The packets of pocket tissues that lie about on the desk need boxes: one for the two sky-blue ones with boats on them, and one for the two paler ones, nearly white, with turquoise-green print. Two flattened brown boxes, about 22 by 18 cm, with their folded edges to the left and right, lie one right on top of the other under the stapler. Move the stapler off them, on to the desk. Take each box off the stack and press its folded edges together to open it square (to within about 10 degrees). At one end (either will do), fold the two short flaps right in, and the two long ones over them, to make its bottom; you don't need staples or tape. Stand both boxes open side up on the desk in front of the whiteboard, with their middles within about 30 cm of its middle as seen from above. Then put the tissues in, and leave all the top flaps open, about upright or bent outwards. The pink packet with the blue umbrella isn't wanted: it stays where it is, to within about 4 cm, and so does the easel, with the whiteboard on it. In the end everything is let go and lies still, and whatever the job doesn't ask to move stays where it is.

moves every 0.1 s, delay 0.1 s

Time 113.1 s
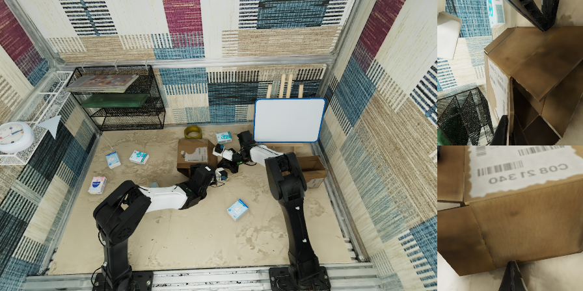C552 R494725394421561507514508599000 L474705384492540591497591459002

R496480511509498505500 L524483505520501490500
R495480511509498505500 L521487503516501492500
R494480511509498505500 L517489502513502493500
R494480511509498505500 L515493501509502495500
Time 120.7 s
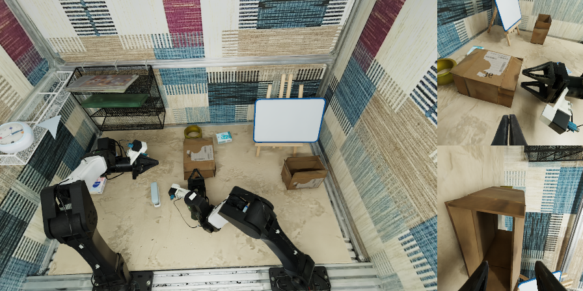C552 R471709376489511599498401511054 L434685374589534530535494406000

R503486498507506501500 L494491502505498502500
R506487497505505502500 L497492502505499502500
R505488497504505502500 L499493501504500502500
R505490497503505502500 L499496501
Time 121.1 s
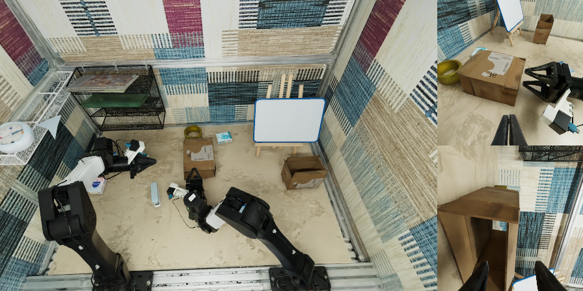C552 R470707376491507599497400506054 L432683374588534533536497407000

R504492497503504502500
R503493497502503502500
R502495498501502502500
R502497499
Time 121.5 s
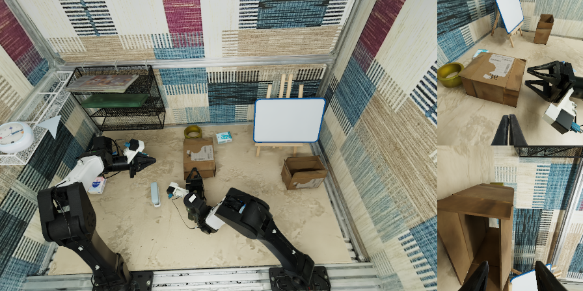C552 R471705376493504600498400504054 L432682374588533533535500406000

hold
hold
hold
L500502500
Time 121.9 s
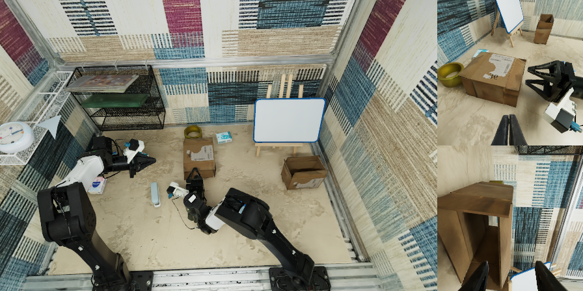C552 R471705376495504600499400504054 L432682374588534533535499407000

hold
R492500508500498500500
R485501517500496500500
R484501527500496500500
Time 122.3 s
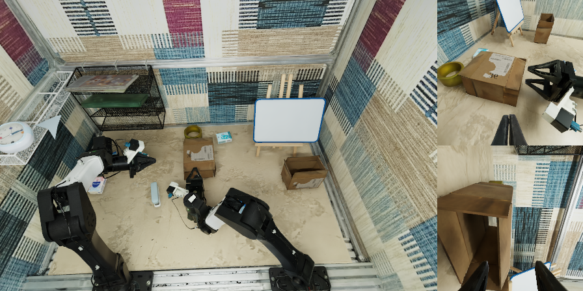C552 R470704376494503600500400503054 L432682374588534533536499407000

R488508533499497498500
R496514536498498496500
R498517537497498495500
R497516533497498495500
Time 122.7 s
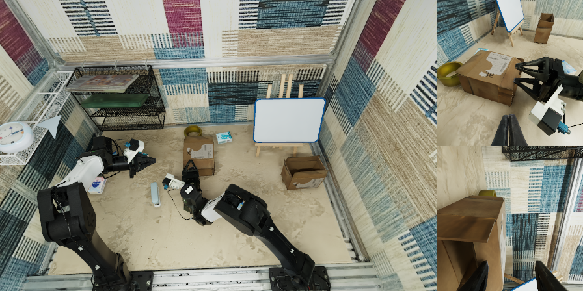C552 R466701385492501600503400501054 L432682374588534533536499407000

R496515529497498495500
R496515518497498495495
R498515511497498495495
R499516506497498495494
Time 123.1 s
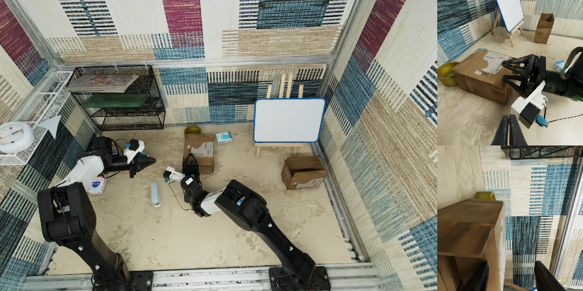C552 R465702392492501600503400501051 L432682374588534533536499407000

R500515505497498496494
R500514504498498496494
R500513504498499496494
R501512504498499497494
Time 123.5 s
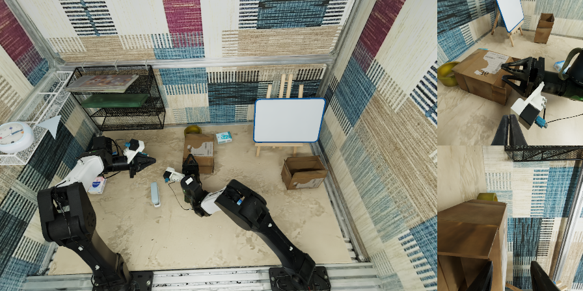C552 R465703393491502600501400502043 L432682374588534533536499407000

R501509503498500497494
R502506502499500498494
R501503501499500499494
R501500501500500500494
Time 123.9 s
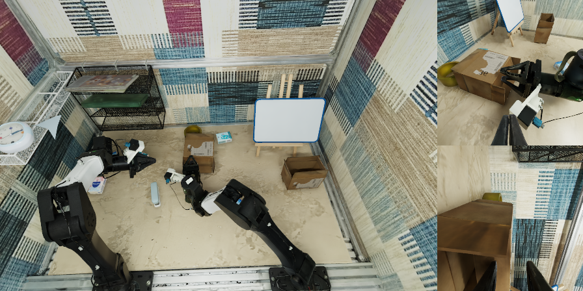C552 R465706393490504599499400504034 L432682374588534533536499407000

R500499500500500500494
R500498500501501500494
R500498500501500501494
R500497500501500501494
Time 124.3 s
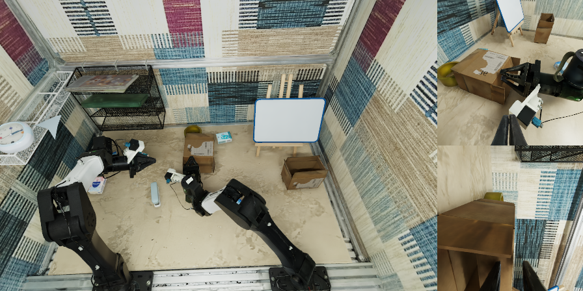C552 R465706394490505599498400505026 L432682374588534533536499407000

R500496499501500501494
R500496499501500501494
R500496499501500501494
R500496500501500501494
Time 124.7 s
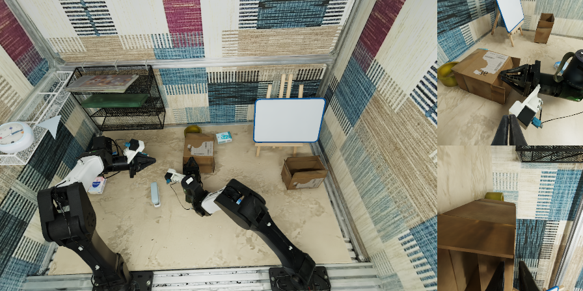C552 R465706394490505599498400505017 L432682374588534533536499407000

R500497500501501501494
R500497500501500501495
R500497500500500501495
R500498500500500501495
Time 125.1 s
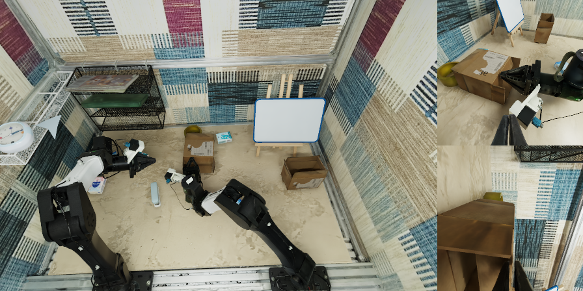C552 R465706394490504599498400504007 L432682374588534533536499407000

R500499500500500500495
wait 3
R500495500500500500507
R500491500
R501480496
R501468492
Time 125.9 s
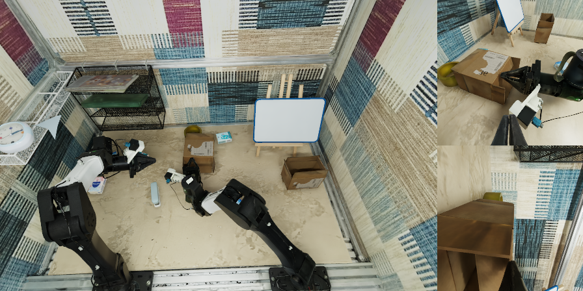C552 R465706394490504599498400504000 L432682374588534533536499407000

R502468492
R503473494
R501486495
R501498495
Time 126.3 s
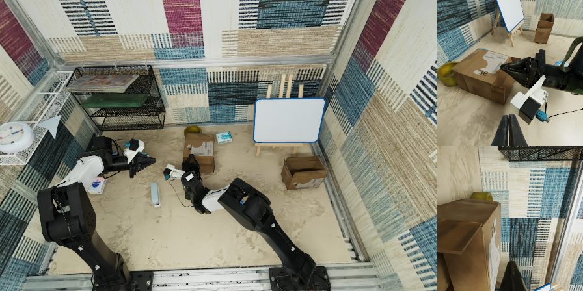C552 R466698393490502600500400502000 L432682374588534533536499407000

R501500495
R501500495
R500498495
R499494496
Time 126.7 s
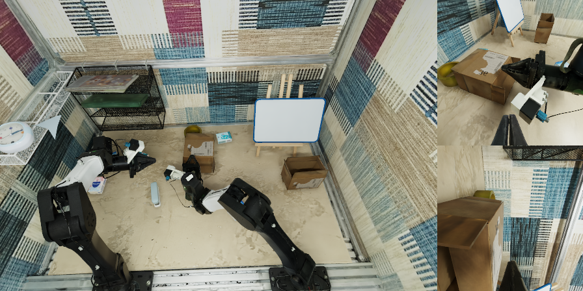C552 R466700393491504599498400504000 L432682374588534533536499407000

R499492498
R500494499
hold
R500502500
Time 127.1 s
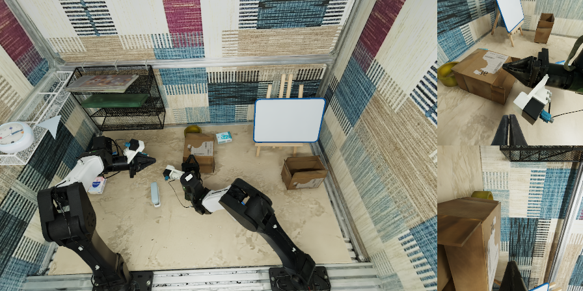C552 R466697392490504599498400504000 L432682374588534533536499407000

R500502500
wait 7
R500503489500500500523 L507504512501501501507
R500504477500501500523 L514507524502502502507
R497513476496506500540 L519510532501503503509
R494514481493511502540 L524508536501504503506
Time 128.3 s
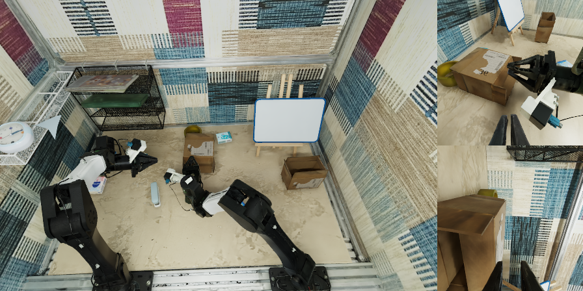C552 R466701388491506599496400506029 L434685377588535532534498406004

R496513493495510504540 L523504536501504503507
R500517503497508503538 L522503535501504503500
R504522510498506501525 L522505534500504503506
R504526513497504499510 L523507533499504503500
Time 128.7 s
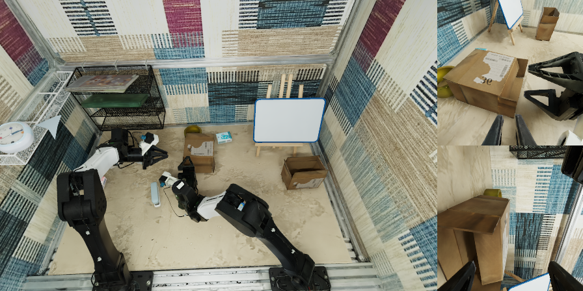C552 R464701384497509600500400509088 L442689387589536526528499404013

R503522517498502499500 L523508531498504502507
R502514519 L523509529497504502505
R502510517 L523509528496504502507
R500510512 L524509527496504503505
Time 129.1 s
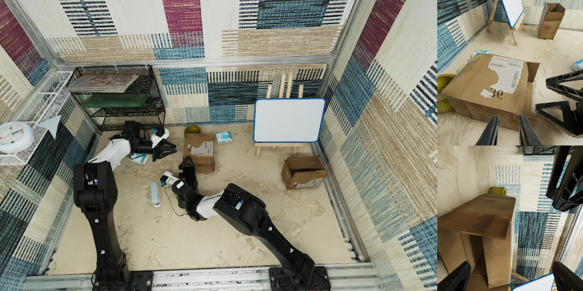C552 R464704387500509600500400509093 L449693398590538521523499403021

R498513507 L523508528498504503507
R497514505 L521507526499504503505
R497514505 L516505521500503502500
R497514505 L510509514
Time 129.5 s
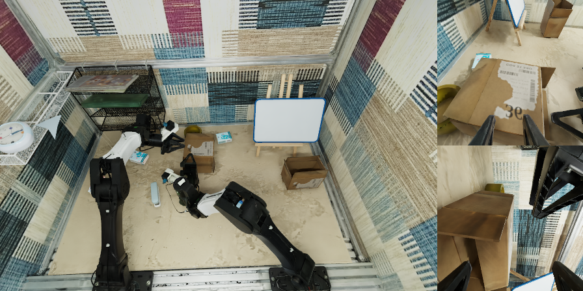C552 R465704389501509600501400509093 L457696407590539516518499402029

R498512504 L506512508500501501500
R499508502 L504513507501500501500
R499502501 L505512507503500501500
R500498501 L505508508504501501500
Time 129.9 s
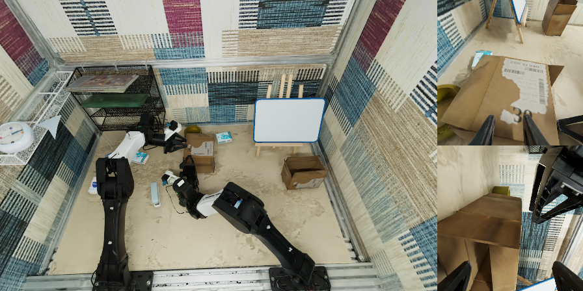C552 R464708389500511599499401511093 L458700410590540515517498402029

R500498501 L505508505
L504511502500501501500
L504510501
L503509501
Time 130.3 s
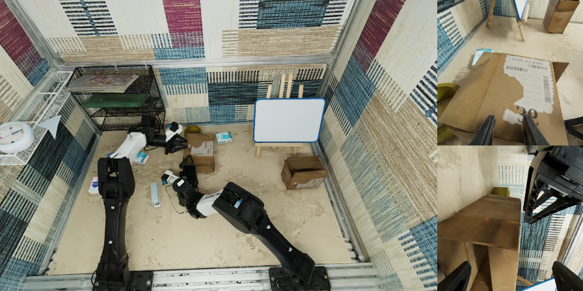C552 R464708389499511599499401511093 L458702410590540515517498401029

L503508501
L503507500
L503506501
L503505501
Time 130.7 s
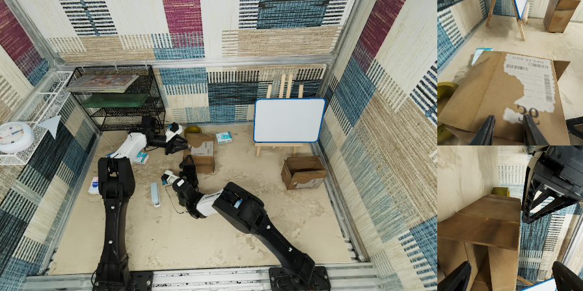C552 R464708389499511599499401511093 L458703410590540515517499401029

L503505501
L503505501
L503504501
L502503501
L501503500
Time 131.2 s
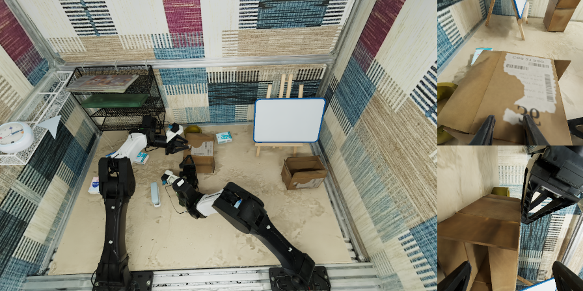C552 R464708389499511599499401511093 L459703410590540515517499401029

L501503500
L501503500
L501503500
L501502500
L501502500
L501502500
L501502500
L501502500
L500502500
L500502499
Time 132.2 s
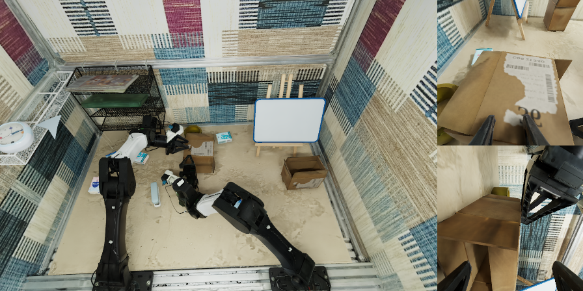C552 R464708389499511599499401511093 L459703411590540515516501401029

R499499508 L500503499
R499497516500501500500 L500505499
R498498523 L500505499
R498501525 L500504499
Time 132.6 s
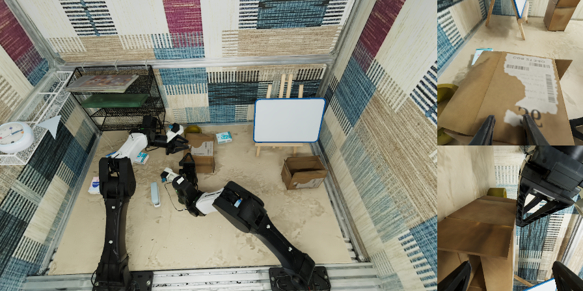C552 R464705392500509600502400509093 L459703411590540515516501401029

R498501511498500496500 L500504499
R498498498497499496500 L499504499
R499494489498499496500 L499504499
R498488484499499497500 L499504499
